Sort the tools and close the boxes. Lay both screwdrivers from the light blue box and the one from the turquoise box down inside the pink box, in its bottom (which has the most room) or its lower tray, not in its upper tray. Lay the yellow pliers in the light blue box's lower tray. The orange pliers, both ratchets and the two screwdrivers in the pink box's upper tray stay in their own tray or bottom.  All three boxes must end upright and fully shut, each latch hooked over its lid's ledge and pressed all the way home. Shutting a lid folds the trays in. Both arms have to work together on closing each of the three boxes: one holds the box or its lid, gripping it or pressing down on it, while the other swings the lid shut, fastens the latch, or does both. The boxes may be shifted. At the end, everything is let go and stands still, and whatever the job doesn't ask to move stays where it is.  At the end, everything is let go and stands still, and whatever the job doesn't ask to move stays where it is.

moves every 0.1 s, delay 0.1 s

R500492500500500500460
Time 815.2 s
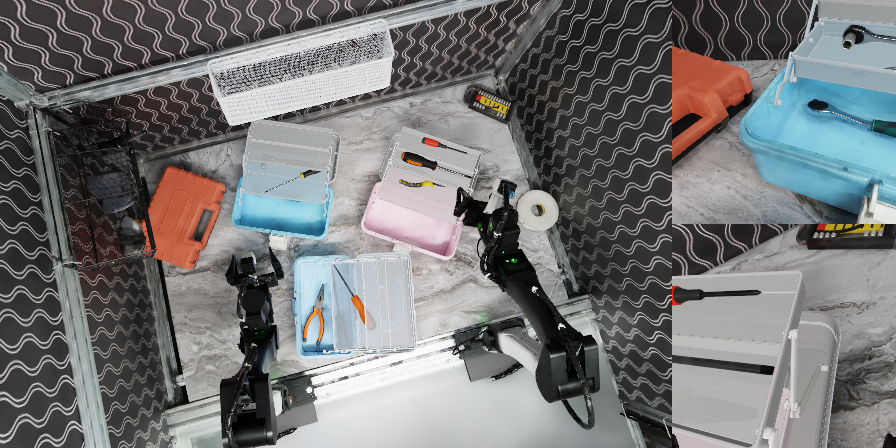C580 R596778320493552585595530490094 L449789280476535591597503524093

R500484500500500500460
R493469505502499500474
R485452512505497501495
R473451514504495502463
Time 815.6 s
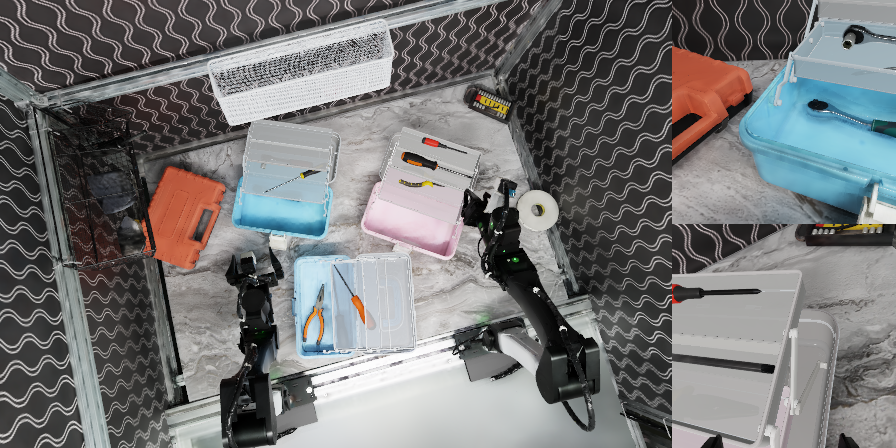C580 R596775321493553584595529490052 L449789280476535591597503524093

R466461512501493501465
R462474508497492501480
R475490504495495500500
R473498501492495499500
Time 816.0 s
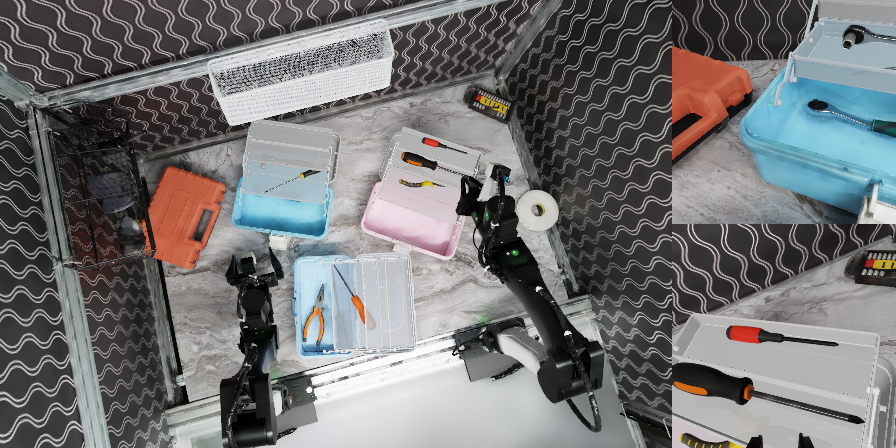C580 R585761325484549586595531500016 L449789280476535591597503524093

R468501498490494499500
R457498499489491499500
R468497499492494500500
R470500495491494499500
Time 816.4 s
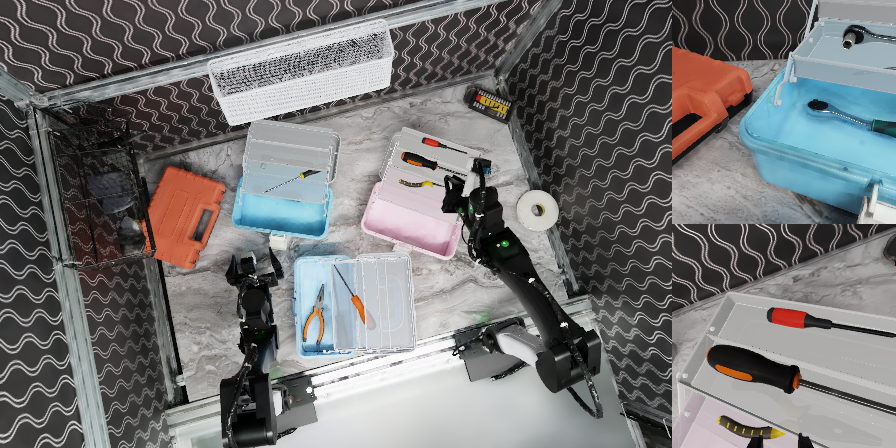C580 R574761326478556580595530505016 L449789280476535591597503524093

R467503491489493499500
R457502490488491499500
R467501492491493499500
R469503488490493498500
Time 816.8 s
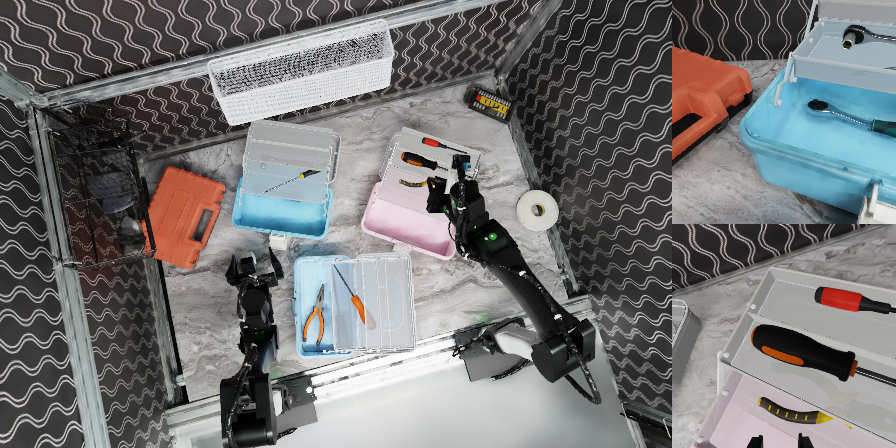C580 R561760324471564571595530512016 L449789280476535591597503524093

R468504485489493498500
R459502483488491497500
R468502486491493498500
R471504483490493497500
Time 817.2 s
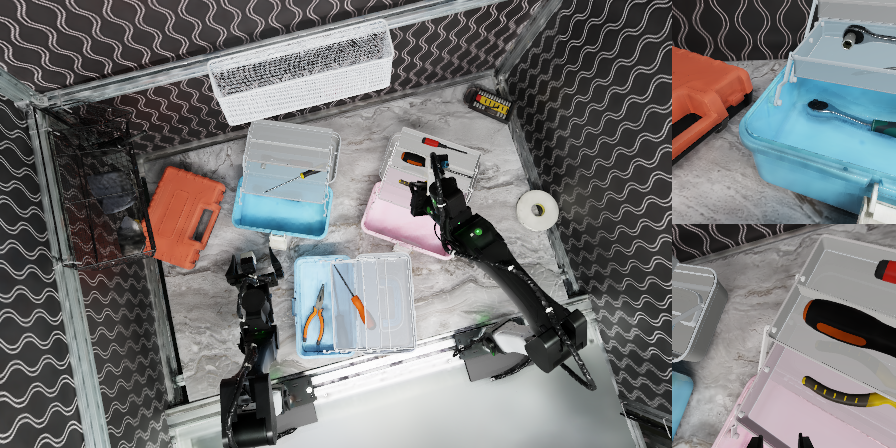C580 R551761320467569564594529517016 L449789280476535591597503524093

R471506480489493497500
R462504477488491496500
R470504480491493497500
R473505477490493496500
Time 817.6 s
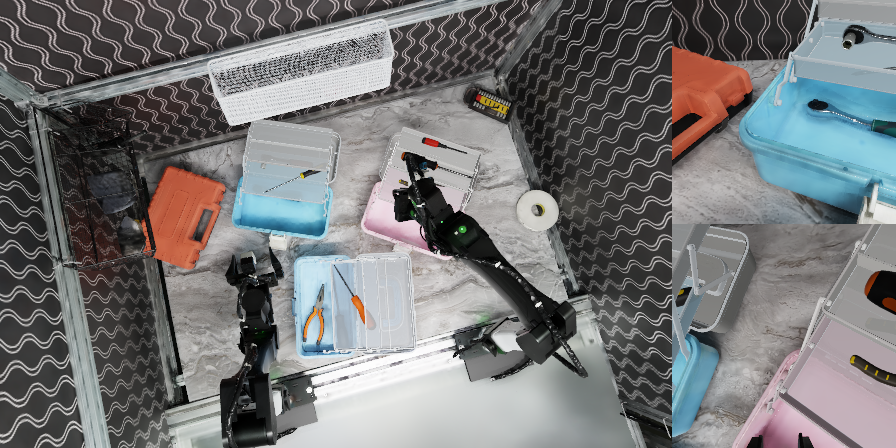C580 R541761315464575555593528522016 L449789280476535591597503524093

R475506474490493495500
R467504472489492495500
R474504476491493496500
R478506474490494495500
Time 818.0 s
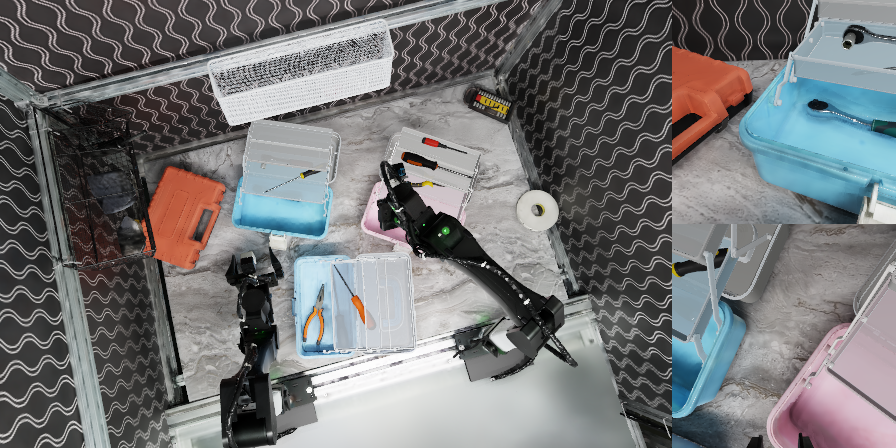C580 R531761308463580546592527528016 L449789280476535591597503524093

R479507471490494494500
R473506466489492493500
R478506471491493494500
R482507469490494493500
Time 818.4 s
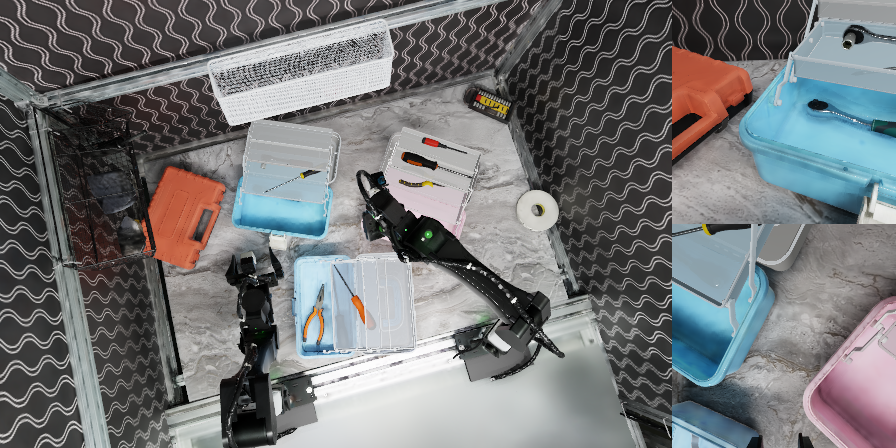C580 R522762301463585537591525534016 L449789280476535591597503524093

R484508466490494492500
R480507461490493491500
R484507467491494493500
R488509465491494492500
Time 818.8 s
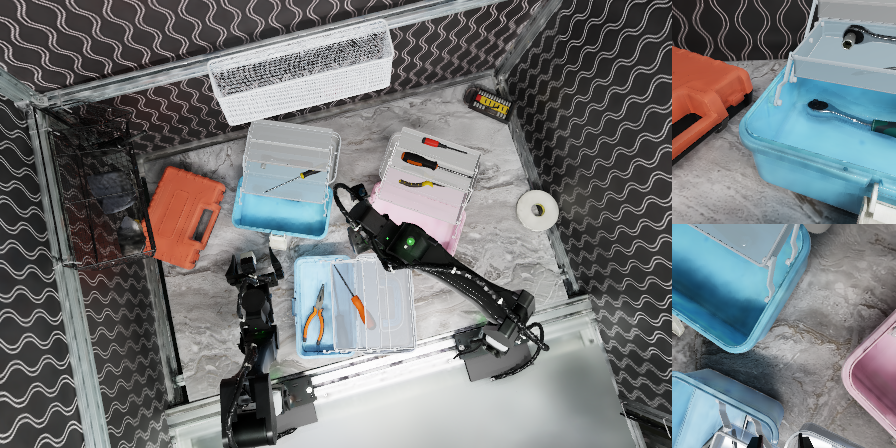C580 R514763289465590527589523540016 L449789280476535591597503524093

R491509464491495491500
R487508459490493490500
R489507465492494491500
R494511463491494489500
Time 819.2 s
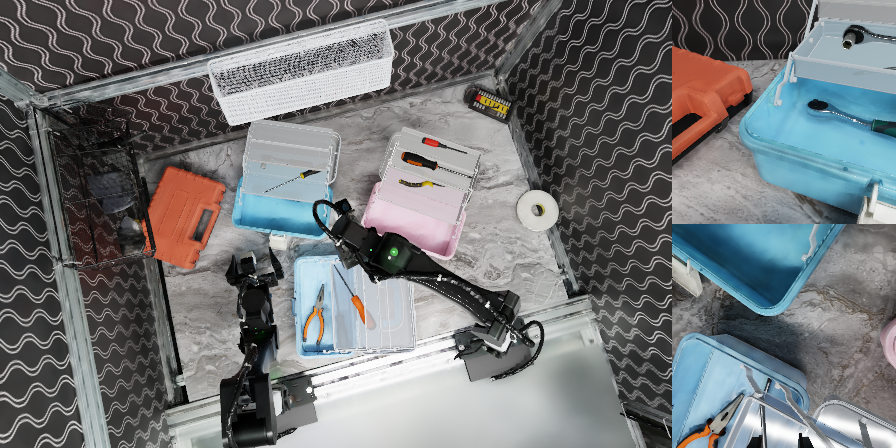C580 R509764281468593520587520544016 L449789280476535591597503524093

R499514461491495487500
R499515457490494486500
R500512464492495488500
R507515468492496486500
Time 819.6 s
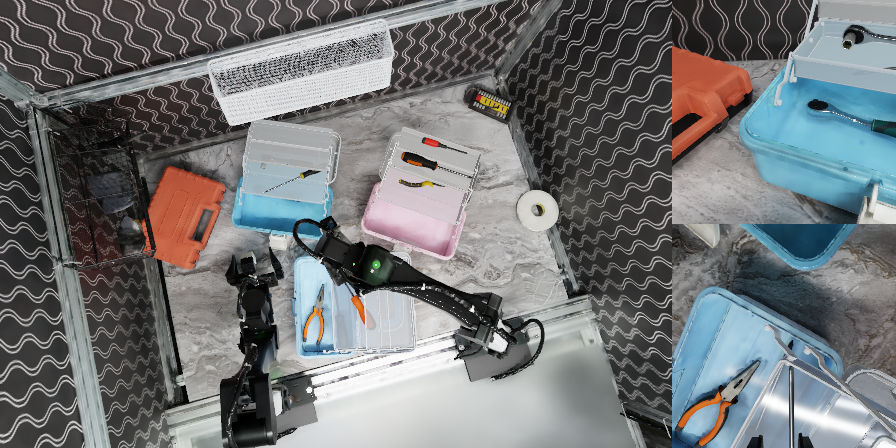C580 R506766270475596512585516550016 L449789280476535591597503524093

R512516474493498485500
R513517475494498485500
R512516477494498487500
R513513481495499488500
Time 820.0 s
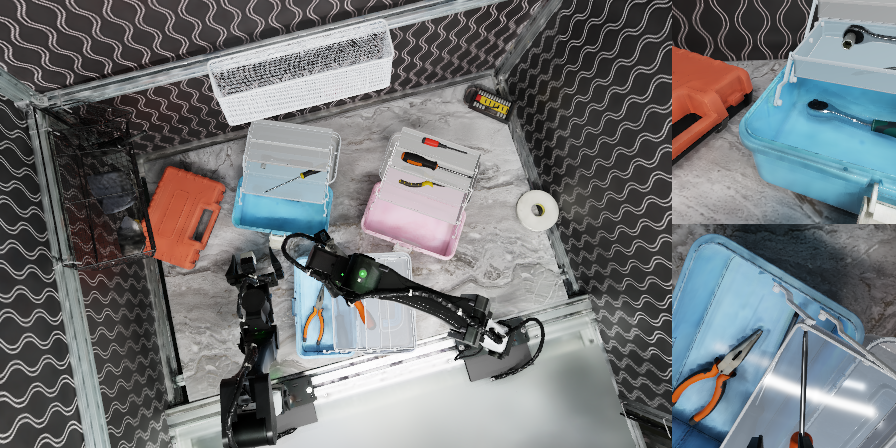C580 R506770263485599506585510552016 L449789280476535591597503524093

R513511486496500489500
R512510488497500489500
R511510488497500490500
R511509489497499490500
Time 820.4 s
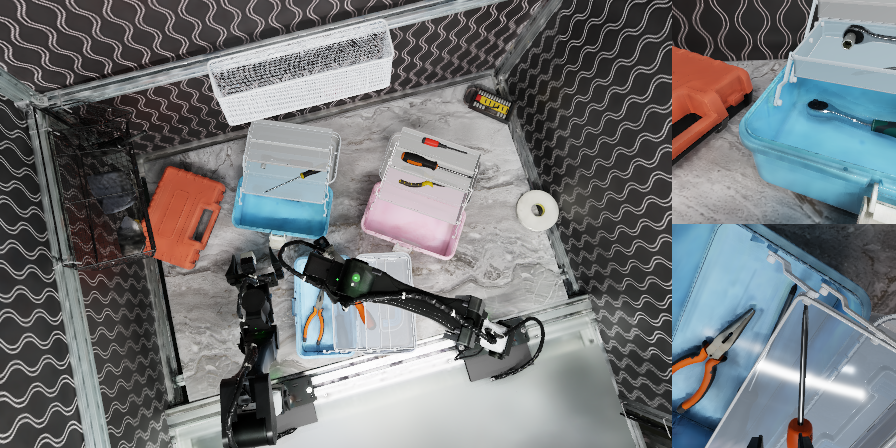C580 R508773260491600503585506553016 L449789280476535591597503524093

R512509490497500490500
R512508491497500490500
R511507491498500491500
R510506492498500493500
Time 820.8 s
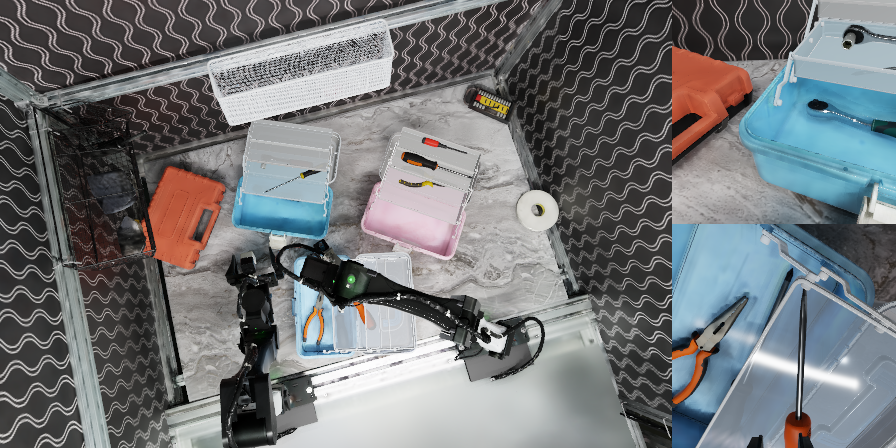C580 R509775258496600501585502553016 L449789280476535591597503524093

R509504494499500494500
R508504495499500494500
R509504495499500494500
R509503496499500495500
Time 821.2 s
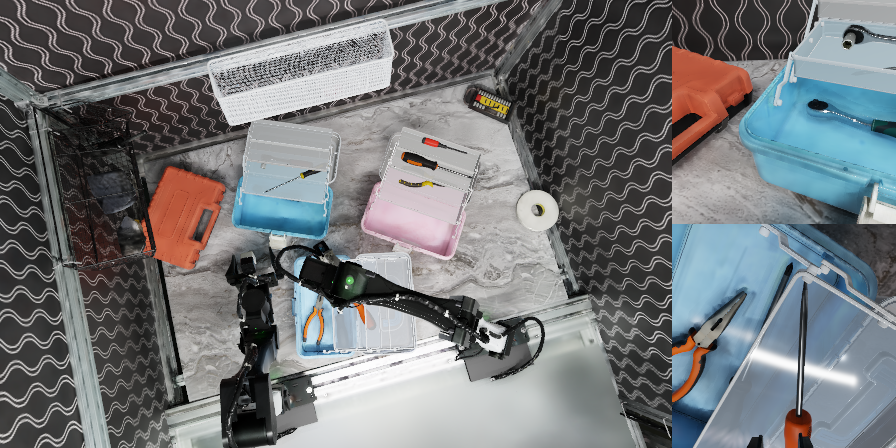C580 R509775257498600501585501553016 L449789280476535591597503524093

R507503496499500495500
R505503498500500496500
R503502499
hold
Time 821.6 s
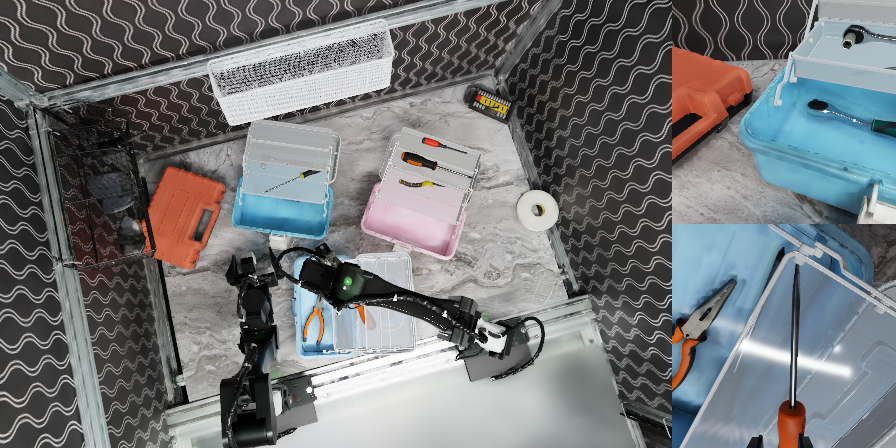C580 R511776256502600500585498553016 L449789280476535591597503524093

R500498502
R499498502
R499498501
R499498501
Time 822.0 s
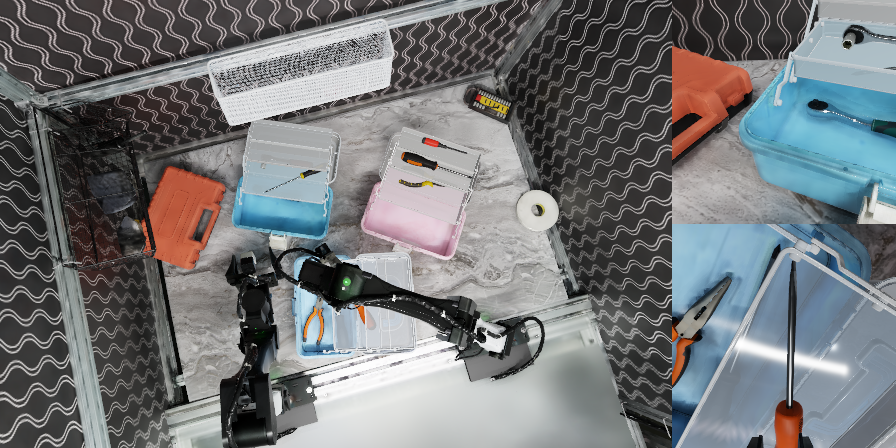C580 R511776256503600500585497553016 L449789280476535591597503524093

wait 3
R501505500498500499500
R501511500496501498500
R503521499494502495500
R504529497493502492500
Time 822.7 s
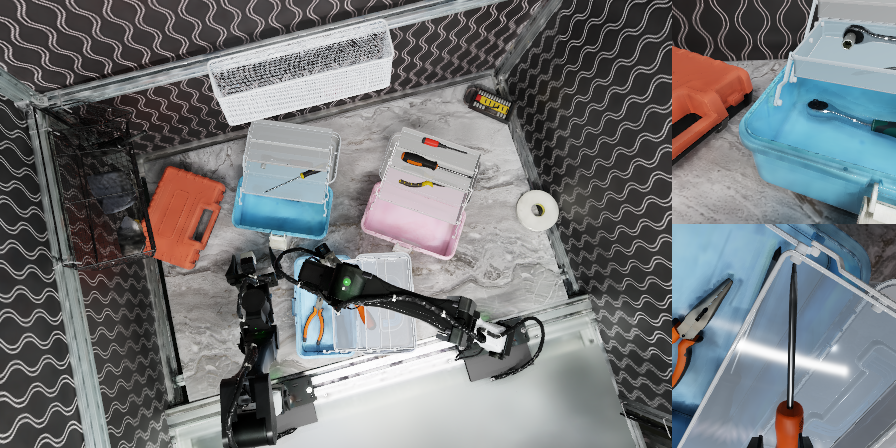C580 R511777256504600500585497553016 L449789280476535591597503524093

R504530497493502492500
R506527497493502492500
R507521497494501494500
R508518497495501494500
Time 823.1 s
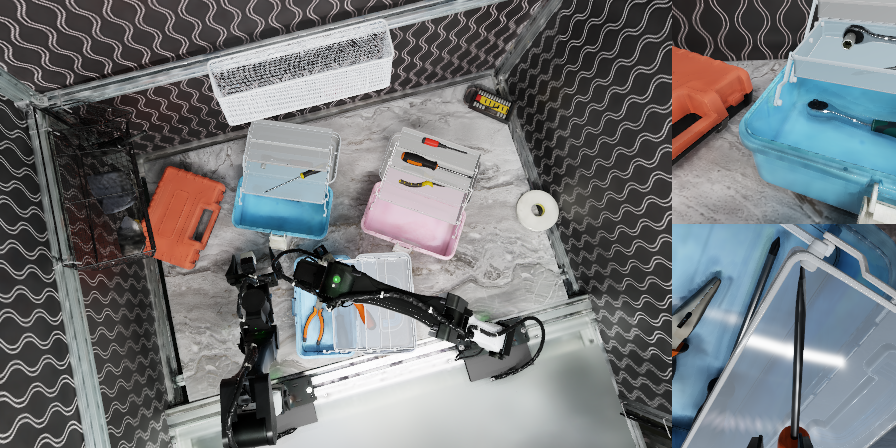C580 R511784255510599496585493553016 L449789280476535591597503524093

R507517497495501495500
R506517498496501495500
R506514498496501496500
R505514498496501497500
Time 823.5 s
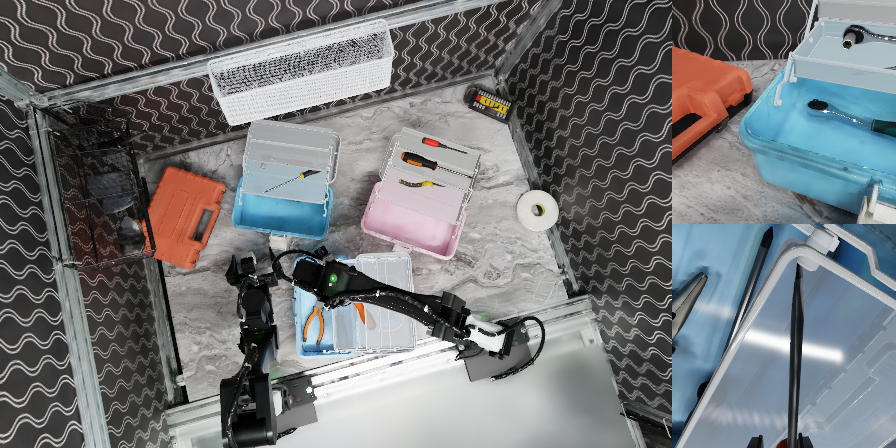C580 R512787255514599495584491553016 L449789280476535591597503524093

R504514498497501498500
R504515499497501498500
R502512499
R501508500
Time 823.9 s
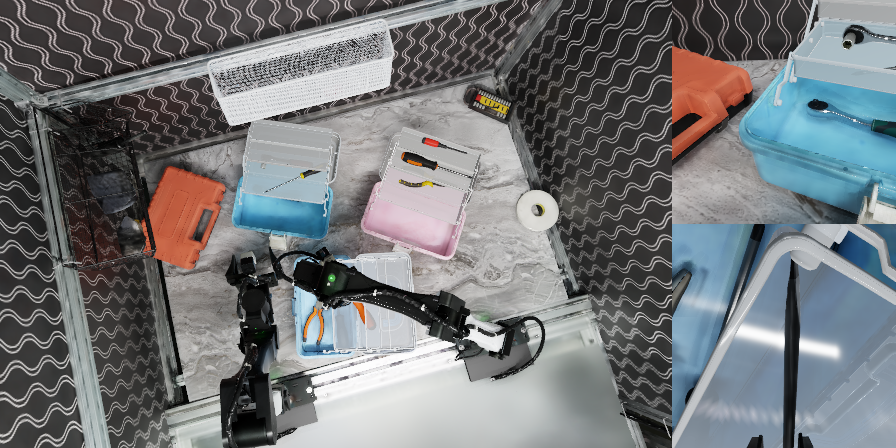C580 R513790255516598494584489553016 L449789280476535591597503524093

R501506500
R501506499
R502506499
R502506499
R502505500
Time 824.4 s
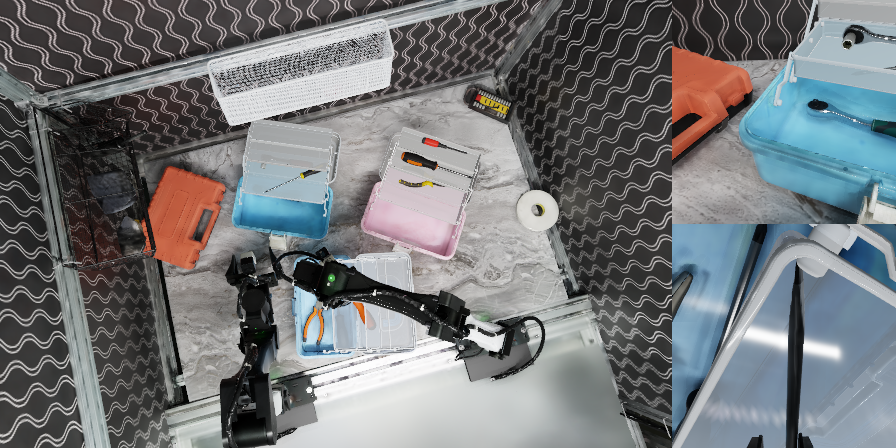C580 R513790254516598493584490553016 L449789280476535591597503524093

R501504500
R500503500
R500502500
hold
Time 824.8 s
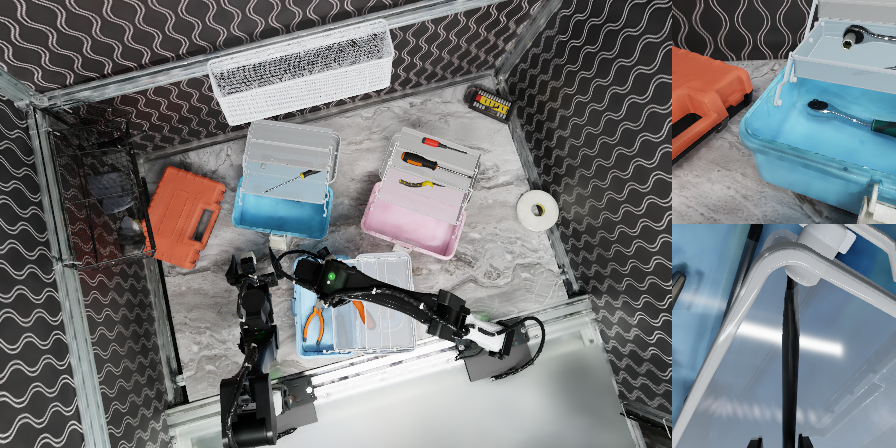C580 R514791255516598492585490552016 L449789280476535591597503524093

hold
R500501500500500500485
R500501500500500500485
R500501500500500500495
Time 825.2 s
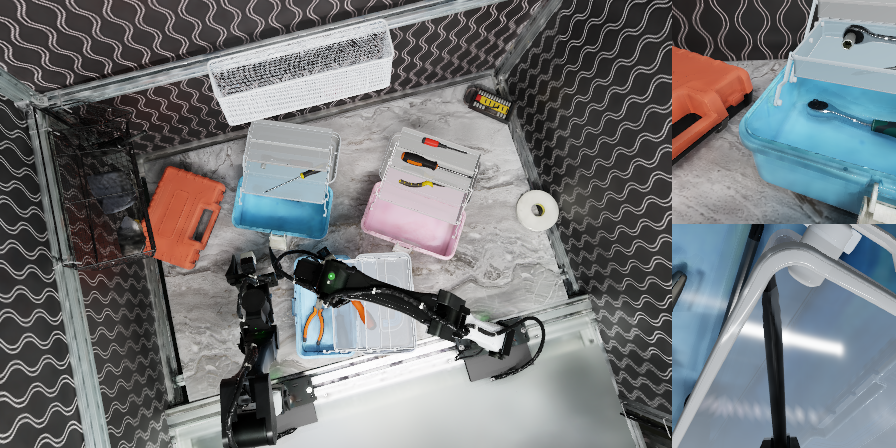C580 R514791255516598491585491552005 L449789280476535591597503524093

hold
R500500499500503500500
R499499498500505500500
R498499497500510501497
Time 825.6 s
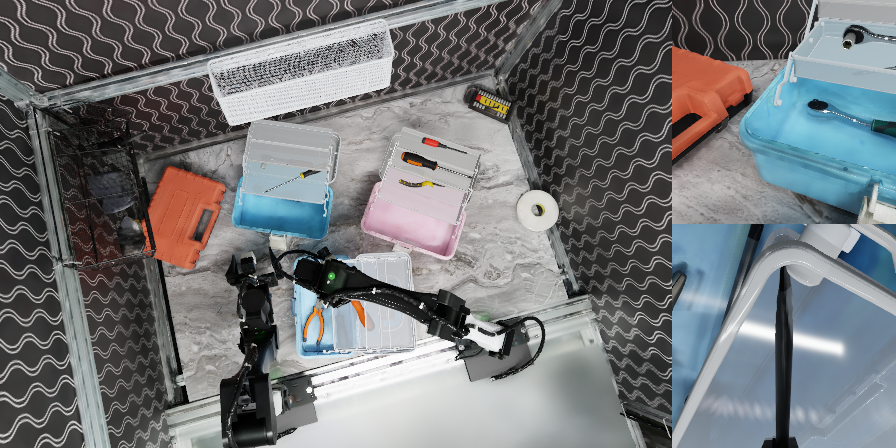C580 R514791255516598491585491552004 L449789280476535591597503524093

R497499496500514501497
R496499495500517501497
R496499494500519501498
R495498493500520501498
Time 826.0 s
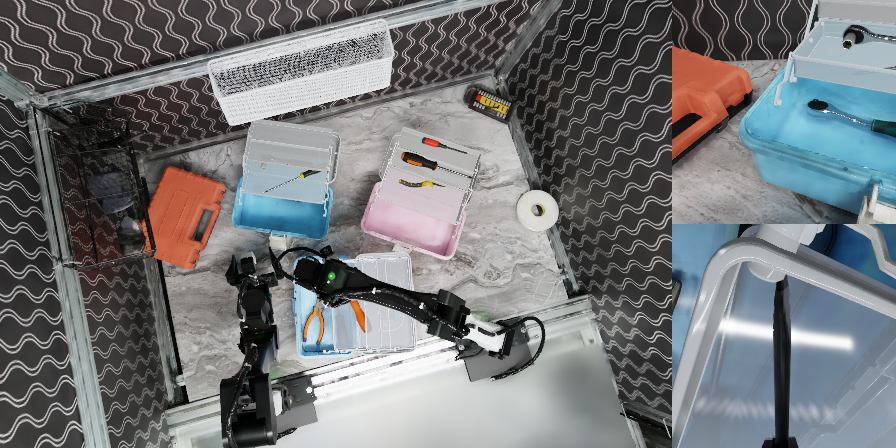C580 R513791254515598490591490541004 L449789280476535591597503524093

R495498493500521501498
R495498493500520501498
R496498493500519501497
R496492493500515502498
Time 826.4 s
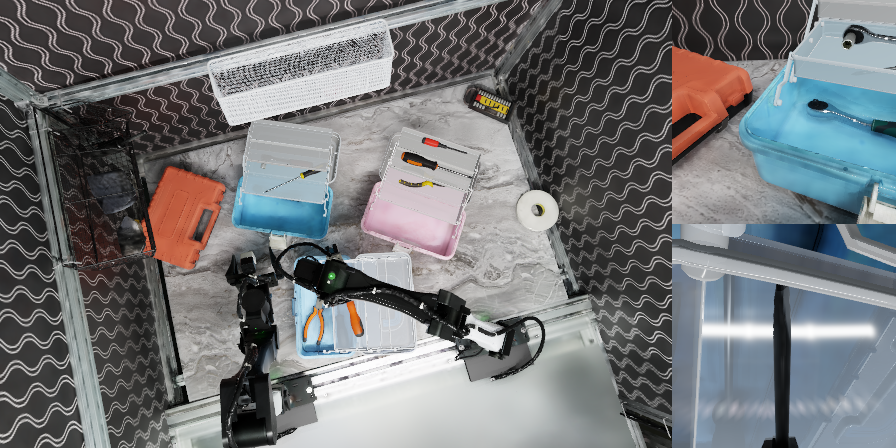C580 R512791253514598488596490527004 L449789280476535591597503524093

R497487494500512503497
R497475494500508505497
R498464494501505507497
R499452495502504510497
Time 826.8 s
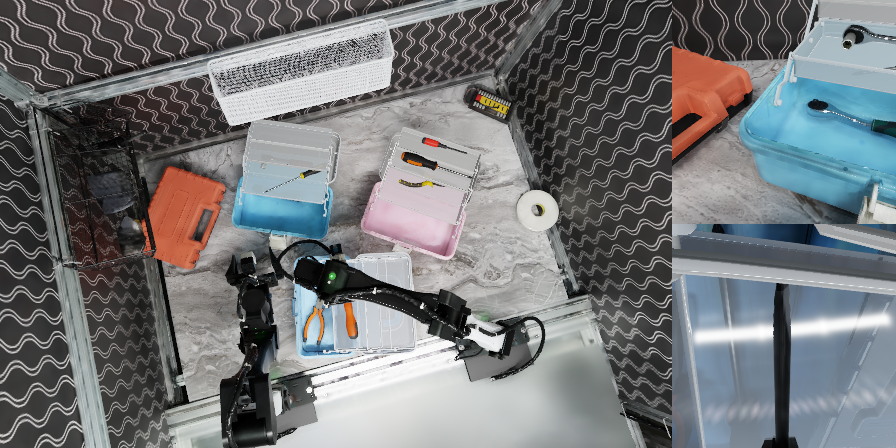C580 R511791253512598487598490516004 L449789280476535591597503524093

R501440496503503512498
R502439497504502512498
R503445497503501511498
R504460496502501507498
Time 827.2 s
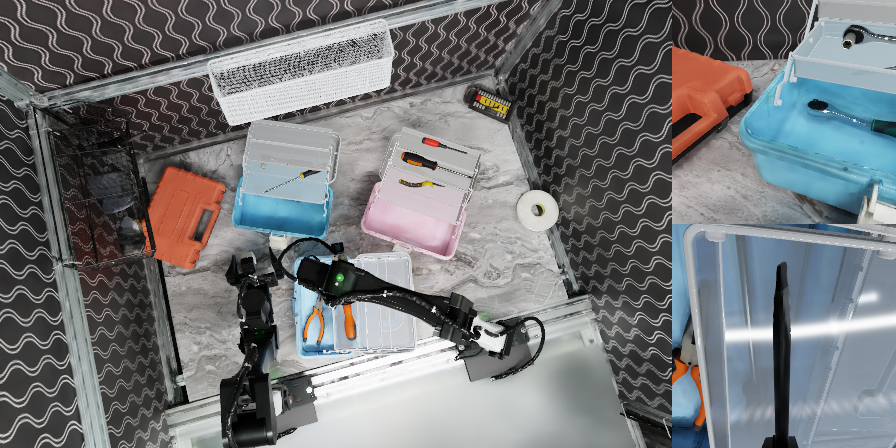C580 R511782253504599489599497514004 L449789280476535591597503524093

R505472496501501505498
R504477496501501504498
R503478496501501504498
R503478496501501504498
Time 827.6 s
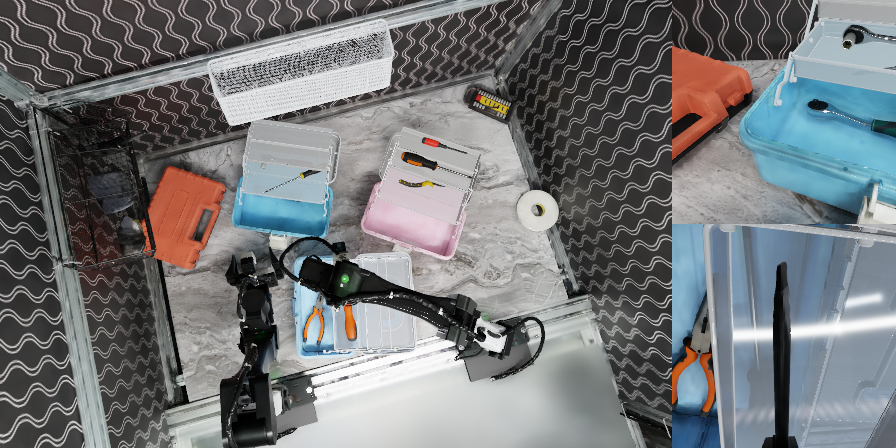C580 R511779253503599489599499514004 L449789280476535591597503524093

R503478496501500504498
R502479497501500504498
R501484497501500503498
R500492498
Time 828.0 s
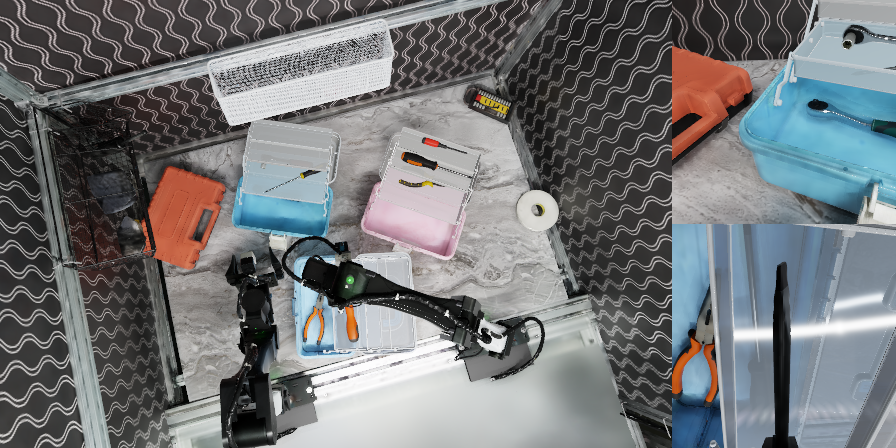C580 R512774252499600490599502513004 L449789280476535591597503524093

R499500498
R499503499
R499503499
R499503500
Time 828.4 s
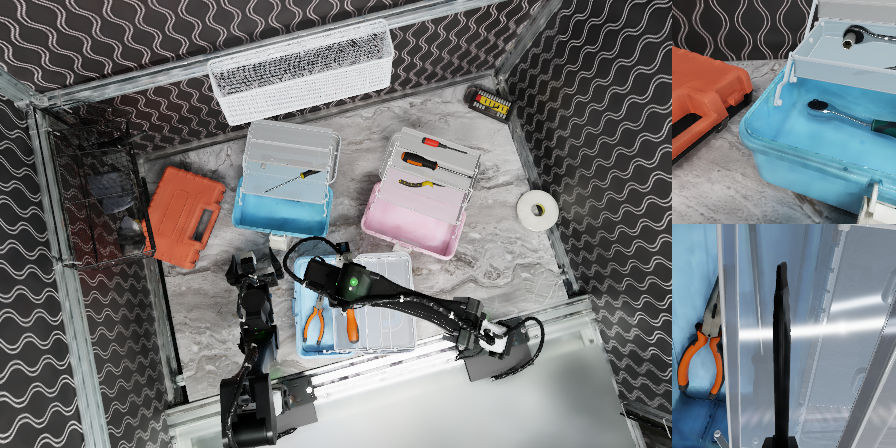C580 R512773252499600491599502513004 L449789280476535591597503524093

R499503500
R499503500
R499503500
R499503500
R499503500
R499503501
R499498504500498502498
R499493508500497505498
R502483517502493509498
R504474525504489513498
R512468535506485514498
R517466540509482514498
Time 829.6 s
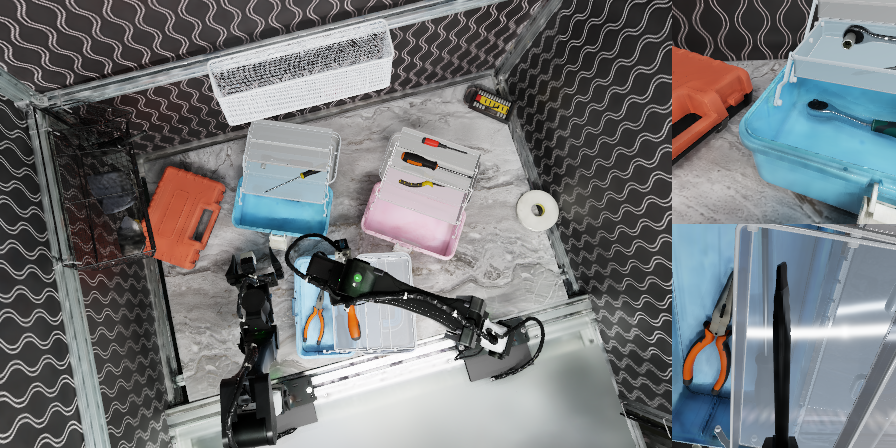C580 R512770255494599490598508519004 L449789280476535591597503524093

R516474532508483511498
R519482531509480507498
R521487532511478505498
R519490529510481503498
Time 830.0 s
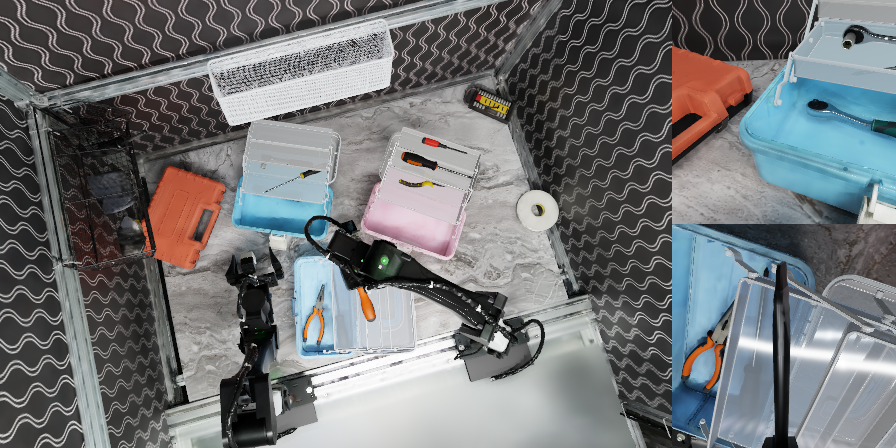C580 R517763265485599495593516534004 L449789280476535591597503524093

R524489534512481503498
R527488536513479502498
R524489530512481501498
R527491532512480500498
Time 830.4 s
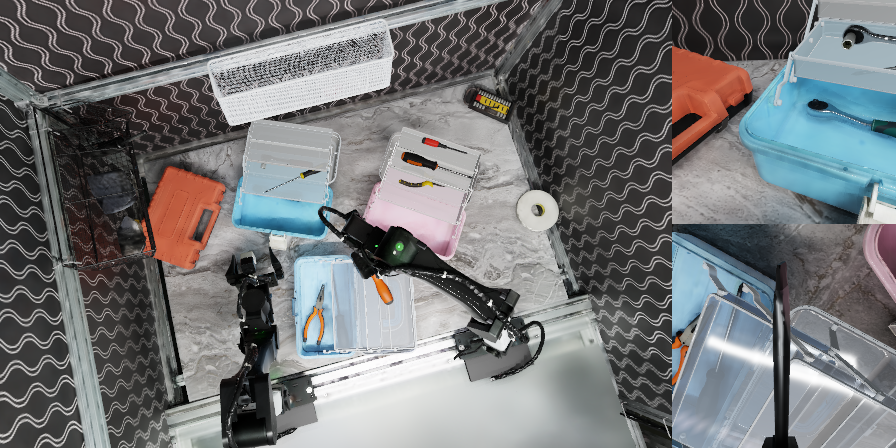C580 R526761275485599500585513552004 L449789280476535591597503524093

R530494533512479498498
R526496528511481498498
R529499531511481497498
R530503531511479496498
